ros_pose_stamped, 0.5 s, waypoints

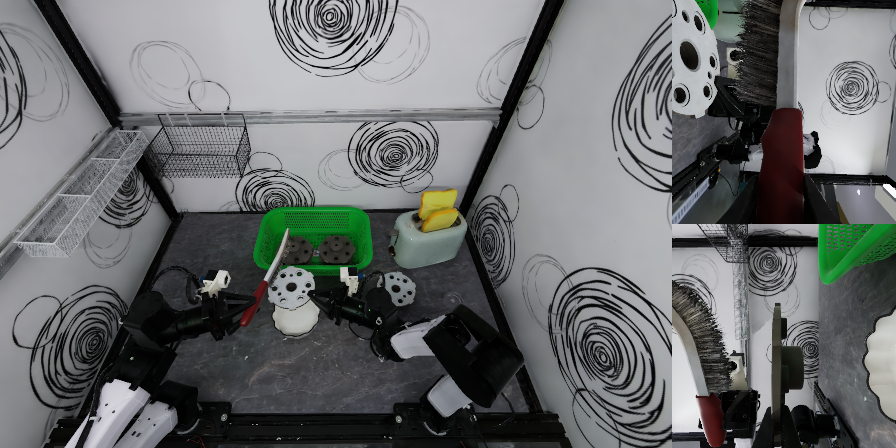R 242 0 182, 36 93 1, -1 1 -100, 6. L 161 120 283, 32 -95 -2, 3 -1 100, 31. Camera -148 -69 882, 67 1 -74, 0 -100 -1
right_pose: {position: {x: 0.2422, y: 0.0000, z: 0.1818}, orientation: {x: -0.691, y: 0.135, z: -0.125, w: 0.699}}
right_gripper: {position: 0.0058}
left_pose: {position: {x: 0.1609, y: 0.1203, z: 0.2827}, orientation: {x: 0.703, y: 0.125, z: 0.105, w: 0.692}}
left_gripper: {position: 0.0314}

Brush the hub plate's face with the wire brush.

right_pose: {position: {x: 0.2424, y: -0.0006, z: 0.1825}, orientation: {x: -0.691, y: 0.135, z: -0.126, w: 0.698}}
right_gripper: {position: 0.0000}
left_pose: {position: {x: 0.1620, y: 0.1205, z: 0.2788}, orientation: {x: 0.704, y: 0.130, z: 0.105, w: 0.690}}
left_gripper: {position: 0.0000}
